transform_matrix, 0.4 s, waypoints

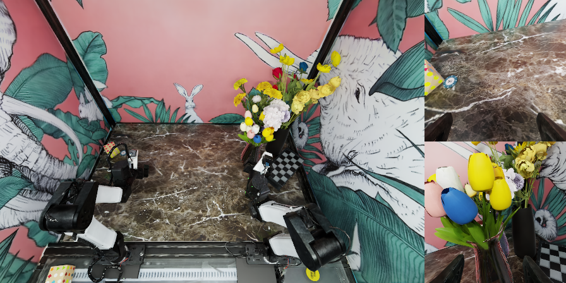R 347 -277 222, 95 -30 9, -28 -94 -21, 65. L 393 314 82, 90 5 -43, -2 -99 -17, 94. Camera -118 -53 882, 63 -2 -77, 0 -100 2
right matrix: -0.148 -0.278 0.949 0.347 -0.172 -0.938 -0.302 -0.277 0.974 -0.208 0.091 0.222; gripper: 0.065
left matrix: 0.434 -0.021 0.901 0.393 -0.161 -0.985 0.054 0.314 0.887 -0.169 -0.431 0.082; gripper: 0.094

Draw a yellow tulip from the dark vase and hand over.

right matrix: -0.205 -0.284 0.937 0.343 -0.206 -0.923 -0.325 -0.281 0.957 -0.260 0.131 0.231; gripper: 0.055
